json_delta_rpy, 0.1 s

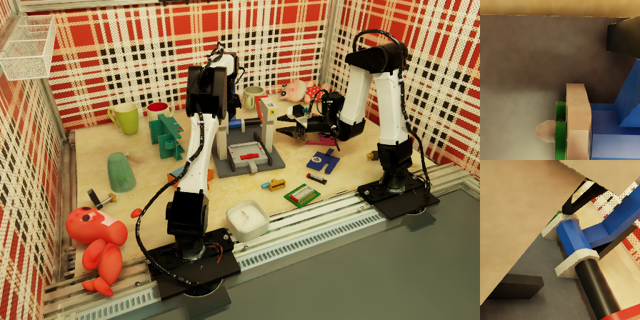R 350 -120 86, 61 78 -15, 68 -42 60, 34. L 473 41 76, 26 -3 -97, -15 -99 -1, 20. Camera -517 394 640, 75 -32 -58, -39 -92 0

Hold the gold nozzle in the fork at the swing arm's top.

{"right": {"grip": 0.37}, "left": {"position": {"x": -0.1, "y": 0.2, "z": 1.9}, "rotation": {"roll": 0.0, "pitch": -0.2, "yaw": 0.2}, "grip": 0.23}}
